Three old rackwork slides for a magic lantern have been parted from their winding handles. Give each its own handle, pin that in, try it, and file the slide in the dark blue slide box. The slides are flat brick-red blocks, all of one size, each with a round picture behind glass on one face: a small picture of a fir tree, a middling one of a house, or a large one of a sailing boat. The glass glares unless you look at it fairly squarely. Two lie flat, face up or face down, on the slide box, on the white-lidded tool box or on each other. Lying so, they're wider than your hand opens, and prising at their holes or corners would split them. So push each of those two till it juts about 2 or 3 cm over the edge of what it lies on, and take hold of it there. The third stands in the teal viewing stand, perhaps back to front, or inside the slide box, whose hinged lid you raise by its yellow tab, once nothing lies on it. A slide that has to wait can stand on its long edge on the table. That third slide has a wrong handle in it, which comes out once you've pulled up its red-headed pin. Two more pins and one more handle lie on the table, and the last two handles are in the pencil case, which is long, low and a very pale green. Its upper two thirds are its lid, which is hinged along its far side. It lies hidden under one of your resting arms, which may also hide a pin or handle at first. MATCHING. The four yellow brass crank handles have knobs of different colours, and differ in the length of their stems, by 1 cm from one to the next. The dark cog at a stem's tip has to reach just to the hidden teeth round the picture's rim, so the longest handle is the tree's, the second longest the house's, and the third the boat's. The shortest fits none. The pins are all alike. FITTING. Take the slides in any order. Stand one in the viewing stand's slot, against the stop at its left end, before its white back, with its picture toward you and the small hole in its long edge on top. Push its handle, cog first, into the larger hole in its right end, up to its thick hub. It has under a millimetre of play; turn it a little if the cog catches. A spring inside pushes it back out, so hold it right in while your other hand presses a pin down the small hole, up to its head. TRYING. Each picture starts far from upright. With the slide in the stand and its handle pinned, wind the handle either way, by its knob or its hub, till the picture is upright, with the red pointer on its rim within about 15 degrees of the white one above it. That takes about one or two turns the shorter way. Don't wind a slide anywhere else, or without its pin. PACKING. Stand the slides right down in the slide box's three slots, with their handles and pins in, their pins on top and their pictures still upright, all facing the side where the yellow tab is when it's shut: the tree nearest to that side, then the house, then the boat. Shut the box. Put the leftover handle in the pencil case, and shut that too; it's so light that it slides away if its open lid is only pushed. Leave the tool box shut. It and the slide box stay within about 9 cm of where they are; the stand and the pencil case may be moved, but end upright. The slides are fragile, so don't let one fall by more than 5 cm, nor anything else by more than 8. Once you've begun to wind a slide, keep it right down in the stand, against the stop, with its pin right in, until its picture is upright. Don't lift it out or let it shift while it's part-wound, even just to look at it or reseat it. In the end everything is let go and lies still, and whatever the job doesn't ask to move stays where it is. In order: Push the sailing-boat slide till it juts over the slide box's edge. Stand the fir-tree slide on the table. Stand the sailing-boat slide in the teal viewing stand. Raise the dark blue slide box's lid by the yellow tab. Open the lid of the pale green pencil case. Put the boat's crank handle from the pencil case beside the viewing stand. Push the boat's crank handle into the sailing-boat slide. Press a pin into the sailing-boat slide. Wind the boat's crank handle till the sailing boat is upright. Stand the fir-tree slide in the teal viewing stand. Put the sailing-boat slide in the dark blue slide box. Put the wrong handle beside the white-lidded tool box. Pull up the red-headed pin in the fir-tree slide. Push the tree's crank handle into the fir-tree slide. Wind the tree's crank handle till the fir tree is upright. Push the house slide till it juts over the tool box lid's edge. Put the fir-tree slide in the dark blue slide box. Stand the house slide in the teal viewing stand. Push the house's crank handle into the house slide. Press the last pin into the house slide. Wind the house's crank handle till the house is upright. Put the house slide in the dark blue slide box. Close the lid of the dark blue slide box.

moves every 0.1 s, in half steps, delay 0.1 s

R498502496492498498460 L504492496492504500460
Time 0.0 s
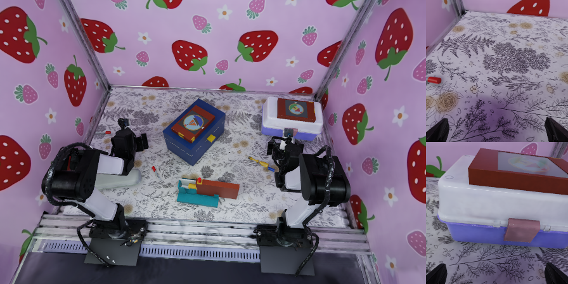C556 R581705392517530594598488486093 L414710399479547586598505521093

R496504492482496497460 L510486494486510501460
R491490488480494497471 L518454503488514501460
R490474491480492495491 L525422519496516502460
R488476491480492495495 L527414525498516502463
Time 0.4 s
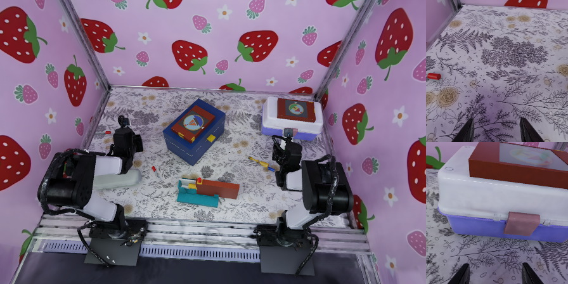C556 R580705390517536592598486487048 L415708398482551584598506518034

R479462489480488495500 L547412524490526503483
R469448488480484495500 L569412523482536503500
R459444482478480495500 L583418522480540503500
R453456474476478495500 L583430518480540503500
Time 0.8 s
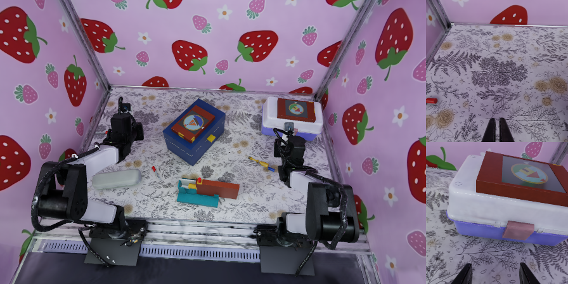C556 R579696389515541590598483492045 L422692404491552585600506506004

R452482466468478496500 L577450508478536503500
R448494459464476494500 L575462510478536503500
R446486457464472494500 L579466514480536503500
R442476455468472494500 L579466516482536503500
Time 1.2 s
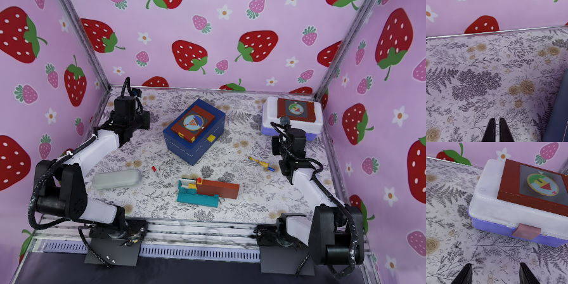C556 R572690386507551586598481503045 L434682408505558581599507489004

R441476451470470494500 L583464518484536503500
R439480449470468494500 L585464520484536503500
R441484447470468494500 L585464520486536503500
R441482447472468493500 L587472520486536501500
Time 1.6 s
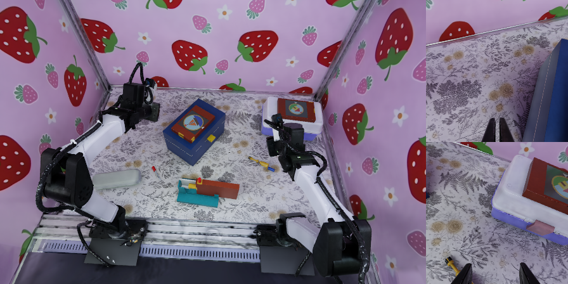C556 R564685380498561579596479519045 L446676412518564575596506472004

R441482445472468493500 L589478518486536501500
R443482445474468493500 L591482519486536501500
R441482445474466493500 L591498519486536501500
R439484443474464493500 L589510520488534499500
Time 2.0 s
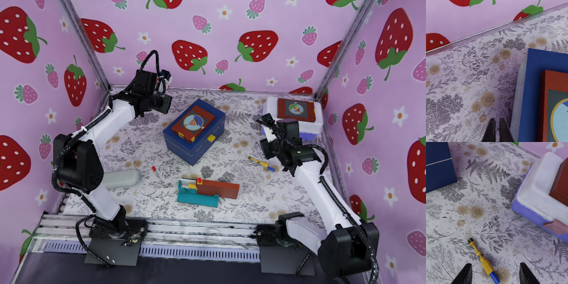C556 R555682374489571570591479536045 L460673417529569567590505456004

R445488447476466493500 L579518514488532499500
R439492441474464491500 L563536509490526499500
R435494435471460489500 L548546506494522498500
R449496449478468493500 L530532502498516498500
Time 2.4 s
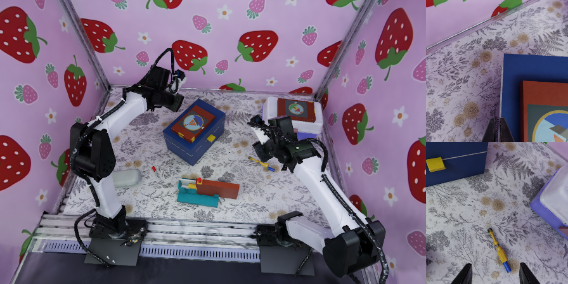C556 R546679367481578560582480553045 L470679420537573557583501445004

R451496446478466491500 L520516503502510496500
R445500441475462489500 L516502503504508496500
R427496434473452489500 L514496503504506496500
R424498430471450487500 L512494503504506496500
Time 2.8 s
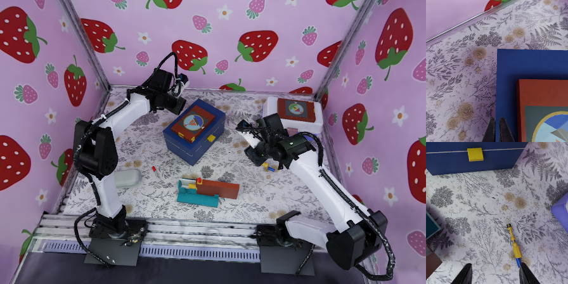C556 R536678360475584548570482569045 L472682420538574555582500442004

R430504427471452487500 L512496503504506498500
R430510425471452485500 L510496503504504498500
R434516423473452485500 L508498502
R434518425473452483500 L504500502
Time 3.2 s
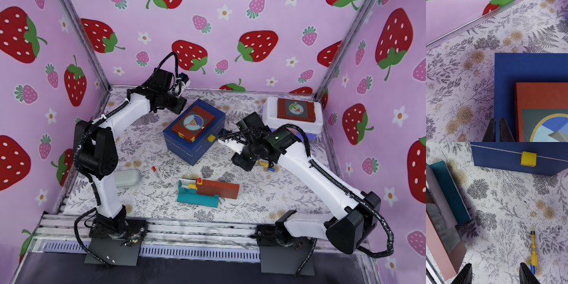C556 R524679352471591531550487586045 L473681420540573555580500441004

R457514442479464489500
R463518450481470489500
R469522451483472489500 L498504500
R464524452483470489500
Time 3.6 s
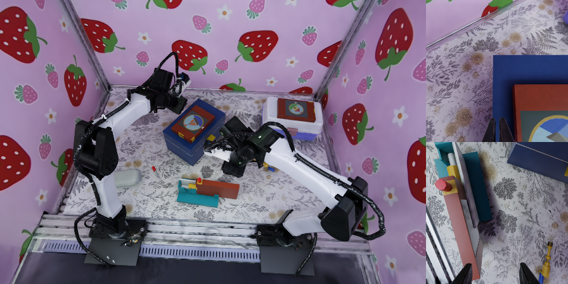C556 R515682345473594518533492594045 L474681420541572555580500440004

R472518461486476493500
R484518471488484495500
R489516475490488497500
R491520476490488497500
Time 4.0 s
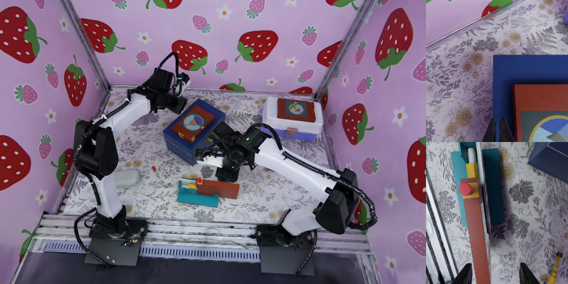C556 R511686341475596511523495597045 L474681420541572555580500440004

R491524476490490497500
R493526478488490495500
R495528476488490495500
R495528478490490495500
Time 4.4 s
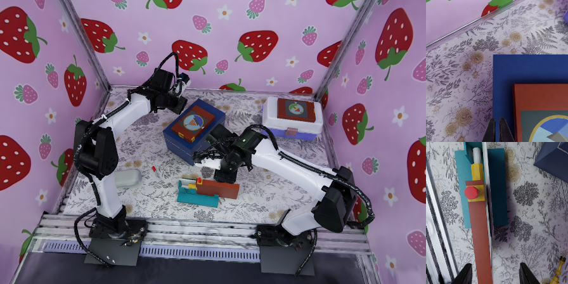C556 R510688340476597509521496598045 L474682420541573555580500440004

R495526476490490497500
R497520478490492497500
R499514480492492496500
R501512482492494496500
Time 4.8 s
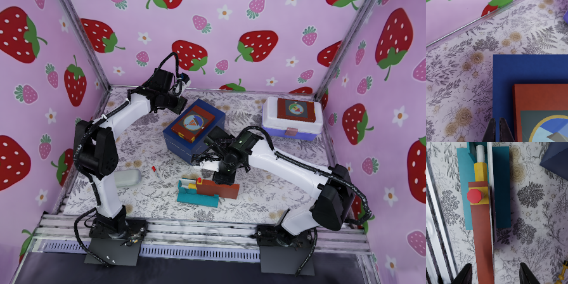C556 R509690339477597508519497598045 L474682420541573555580500440004

R501510482492494496500
R503510482492494496500
R503510482492494496500
R503510484492496496500
R505508486492498496500
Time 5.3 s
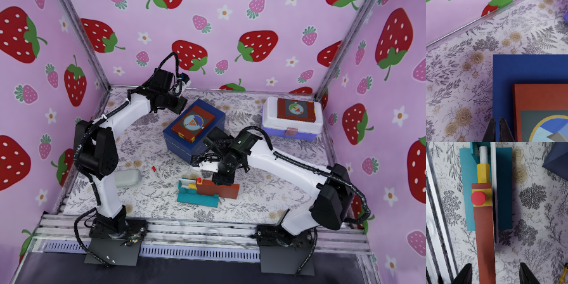C556 R508691339476597507517497598045 L474682420541573555580500440004

R505504490494498498500
R506502492
R504500496
hold
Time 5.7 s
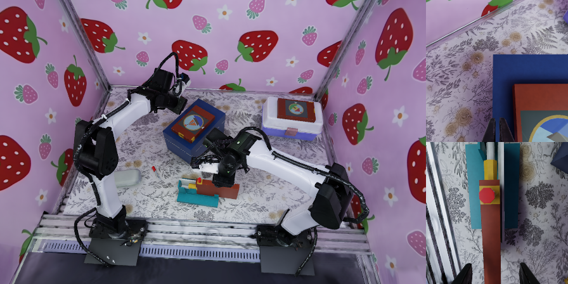C556 R509692337477597503516500599045 L474682420541573555580500440004

hold
R500496502
hold
R500498502
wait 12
R498502500 L502510500
R498506500502498500500 L502518500
R498510498 L502528500
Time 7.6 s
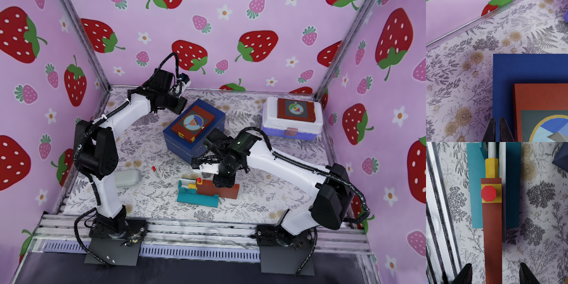C556 R509692337477597503516501599045 L474683420541573555580500440004

R498512496 L504528500504500500500
R498506496 L506526500
R498502498 L508524500504502500500
R494508502504498502500 L508506502506502498500
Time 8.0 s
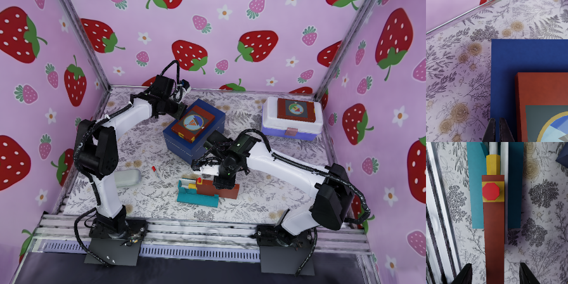C556 R509694336477597503515501599045 L473690418540575553580500440004

R492520502 L508494506506502498500
R492528502 L516490499506500498500
R492530502 L524488493506498498500
R492532502 L531488484
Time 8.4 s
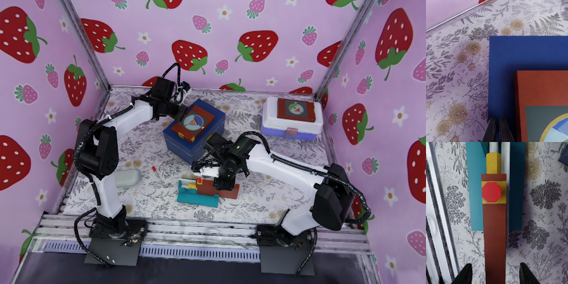C556 R509696336477597503515500599045 L474691418540574554580501440004

R494534502 L531486482
R494524502 L535486474
R494512504 L540488466
R492504504 L540490462498504496500
